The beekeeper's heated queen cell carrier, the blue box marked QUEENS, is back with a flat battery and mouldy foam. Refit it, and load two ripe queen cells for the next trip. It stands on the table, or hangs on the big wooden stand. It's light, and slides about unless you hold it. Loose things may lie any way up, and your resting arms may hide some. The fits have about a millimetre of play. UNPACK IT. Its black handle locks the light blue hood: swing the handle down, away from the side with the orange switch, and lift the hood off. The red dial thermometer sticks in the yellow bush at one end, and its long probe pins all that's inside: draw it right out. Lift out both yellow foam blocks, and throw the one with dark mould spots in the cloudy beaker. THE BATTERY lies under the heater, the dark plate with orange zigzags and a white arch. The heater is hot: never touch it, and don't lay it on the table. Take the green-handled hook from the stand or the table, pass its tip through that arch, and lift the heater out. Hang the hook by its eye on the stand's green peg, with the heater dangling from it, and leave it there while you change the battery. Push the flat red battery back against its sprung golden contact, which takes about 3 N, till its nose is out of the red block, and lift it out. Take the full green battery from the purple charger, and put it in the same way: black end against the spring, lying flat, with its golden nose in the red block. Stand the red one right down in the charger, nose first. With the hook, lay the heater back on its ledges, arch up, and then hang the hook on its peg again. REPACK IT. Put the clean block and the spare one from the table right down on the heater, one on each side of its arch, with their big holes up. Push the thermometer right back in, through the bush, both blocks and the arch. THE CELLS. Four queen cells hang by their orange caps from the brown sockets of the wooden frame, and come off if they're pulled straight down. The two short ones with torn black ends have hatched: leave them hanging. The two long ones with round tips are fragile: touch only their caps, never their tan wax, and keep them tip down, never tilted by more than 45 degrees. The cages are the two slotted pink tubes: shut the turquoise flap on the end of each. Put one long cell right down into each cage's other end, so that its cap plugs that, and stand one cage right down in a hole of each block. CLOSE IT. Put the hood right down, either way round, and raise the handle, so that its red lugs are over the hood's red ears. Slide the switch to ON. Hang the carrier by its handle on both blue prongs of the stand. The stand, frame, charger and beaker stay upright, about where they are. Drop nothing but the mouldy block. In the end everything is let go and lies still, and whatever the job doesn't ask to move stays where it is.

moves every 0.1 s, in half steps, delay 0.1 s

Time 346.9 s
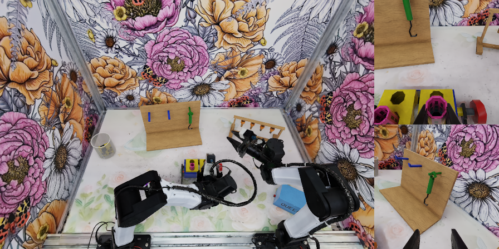C550 R544674377425501567564475572033 L520696354499535594600501501019

L501514503
L501514503
L501516503501500498490
L504516502
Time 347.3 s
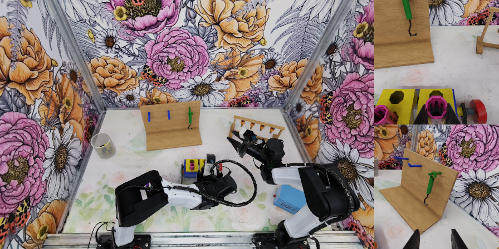C550 R544674377425501567564475572033 L520697354499535594600501501019

L502518501
L502518501
L500514500
L500514500
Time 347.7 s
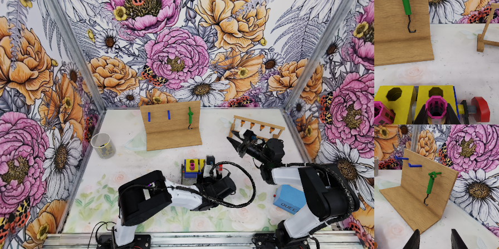C550 R544674377425501567564475572033 L520699354499534594600500501019

L500516500
L500518500
L500520500499500502490
L500514500
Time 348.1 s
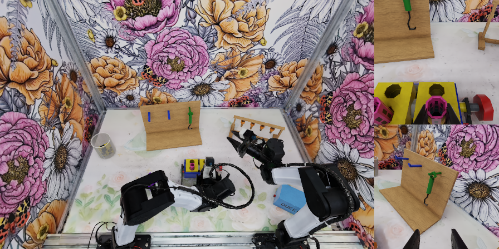C550 R544674377425501567564475572033 L520702354499534594600500501019

L500508500
L500504500
L500504500
L500504500
L500504500
L500504500
L500504500
L500504500
L500504500
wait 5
R511506514496516503500 L501504498497502501516
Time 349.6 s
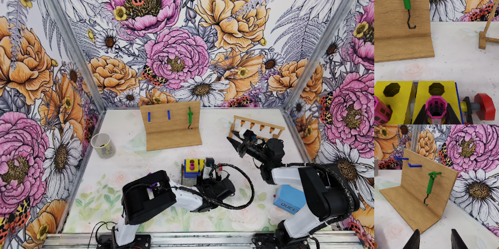C550 R544674377425501567564475572033 L520703354499534594600500501019

R523510529495532506500 L501504498497502501516
R534520539489546508500 L495492488498500504513
R542532541486554511500 L489476477497498505500
R548544544480558513500 L494454471500500500500
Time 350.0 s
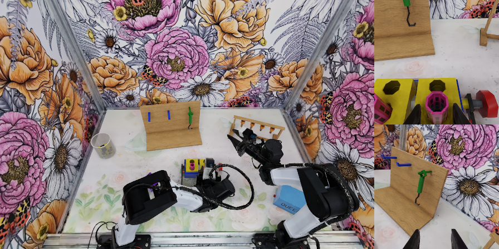C550 R546674381435500576573476564033 L520704354498536593600503501034

R549550544480558514500 L504428469504500493500
R553554546478560514500 L507426481508498488500
R554556544478560514500 L504438493507496490500
R555554543478560514500 L501454503506496492500
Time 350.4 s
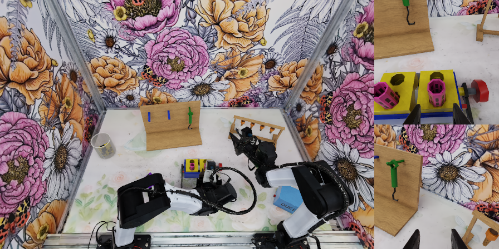C550 R551679386456504590588484544033 L520701349500538593600504498034

R555554543478562514500 L500458504506496492500
R555552543480562513500 L504456504507496490500
R553550542480562513500 L504456504507496490500
R552554539479560512500 L504458504507496490500
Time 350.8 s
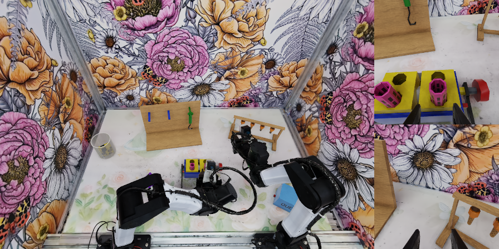C550 R557686392481511598598491520033 L520700349499538593600504499034

R551556536479560512500 L503470504505498494500
R550558534477560511500 L501486503
R549564531478560509500
R542560532479554507500
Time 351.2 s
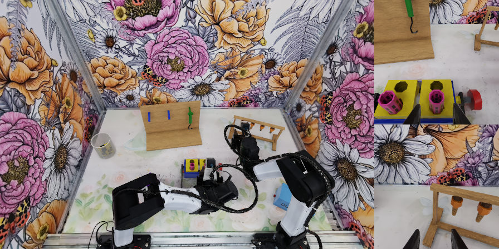C550 R562690398507518598600497494033 L520696349499535594600500500034

R535554533481546506500
R525544521484534505500
R523534516487524503500
R522530515490518502500
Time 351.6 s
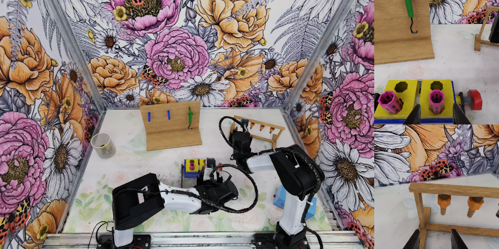C550 R566694403525524594597499475033 L520695349499535594600500500034

R518528518493514501500
R519526520493512501500
R518524518495510502500
R520522519496510500500
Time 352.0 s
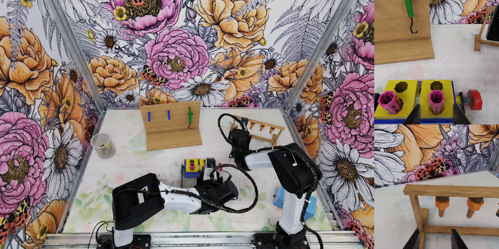C550 R566695405529525592596500470033 L520695349499535594600501500034

R522522520496510500500
R519522516496508500500
R517520511496508500500
R514520507496506500500
